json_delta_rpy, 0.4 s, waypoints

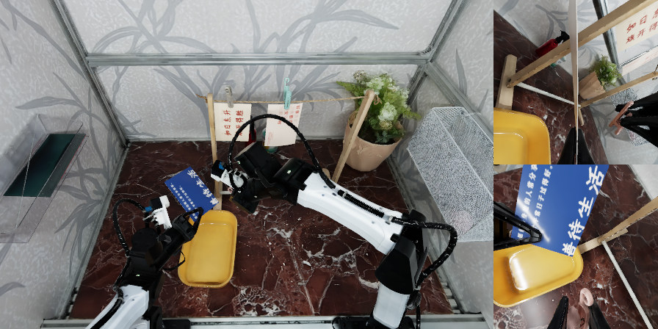R 299 78 238, 33 51 -80, 90 -43 10, 21. L 278 184 188, 82 -57 -8, -24 -47 85, 1. Camera -123 50 886, 64 0 -77, -1 -100 0

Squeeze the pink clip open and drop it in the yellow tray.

{"right": {"position": {"x": -0.7, "y": 38.1, "z": -42.7}, "rotation": {"roll": -4.8, "pitch": 4.5, "yaw": -3.7}, "grip": 0.19}, "left": {"position": {"x": -17.3, "y": 38.8, "z": -37.7}, "rotation": {"roll": -4.7, "pitch": 11.6, "yaw": 0.5}, "grip": 0.00}}
